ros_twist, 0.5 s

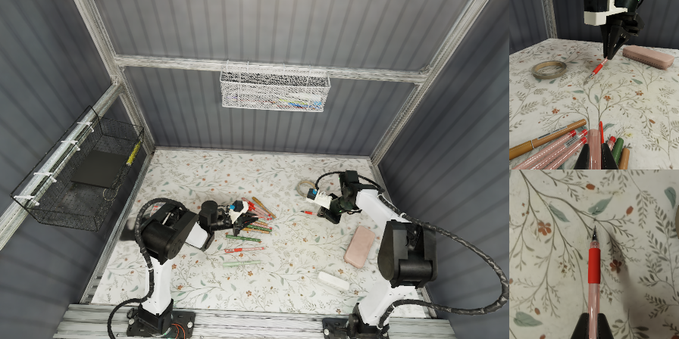R 381 -236 60, 18 38 -91, 91 -40 1, 8. L 344 28 74, 26 -96 -12, -96 -27 2, 12. Camera -69 31 871, 63 0 -77, 4 -100 2

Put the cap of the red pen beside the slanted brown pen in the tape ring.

right_twist: {linear: {x: -0.012, y: -0.070, z: 0.048}, angular: {x: 0.29, y: -0.45, z: -1.56}}
right_gripper: {position: 0.000}
left_twist: {linear: {x: 0.227, y: -0.176, z: -0.007}, angular: {x: 0.21, y: 0.14, z: 0.43}}
left_gripper: {position: 0.000}
